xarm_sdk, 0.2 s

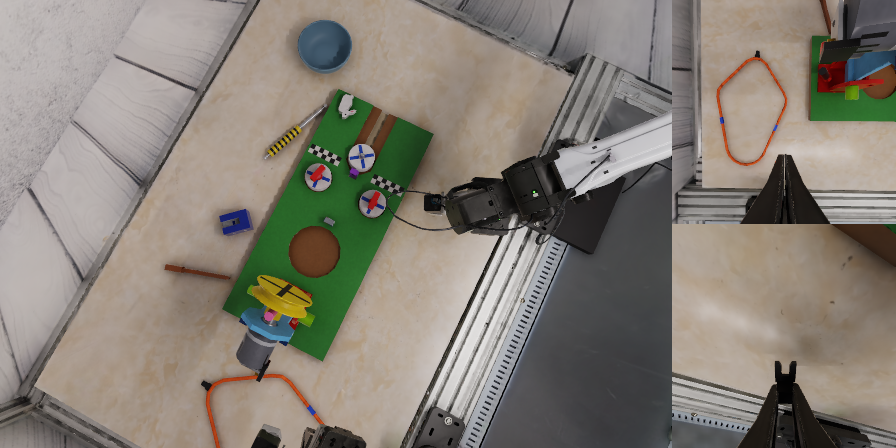R 132 -166 52, 1 0 -100, 40 -92 1, 15. L 242 301 195, 41 0 -91, 2 -100 1, 0. Camera 318 72 845, 6 -12 -99, -89 -46 0
right.set_servo_cartesian([132.4, -166.4, 51.8, 179.6, -0.7, 23.5])
right.set_gripper_position(138)
left.set_servo_cartesian([241.6, 300.6, 195.0, 179.2, -24.2, 1.2])
left.set_gripper_position(0)

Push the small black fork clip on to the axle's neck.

right.set_servo_cartesian([175.9, -165.0, 75.2, 179.6, 0.2, 19.4])
right.set_gripper_position(0)
left.set_servo_cartesian([241.4, 300.6, 194.8, 179.2, -24.2, 1.2])
